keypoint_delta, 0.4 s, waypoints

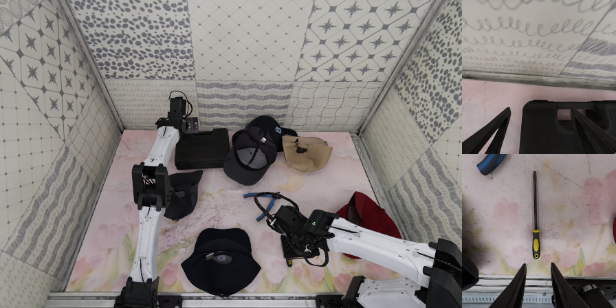R 210 804 255, 1 99 12, 100 -2 7, 37. L -199 778 785, -5 69 72, 100 0 8, 92. Camera 884, 1 78 63, 100 -1 0

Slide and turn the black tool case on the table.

R499538507499499504490502504 L496529508503503497503502500
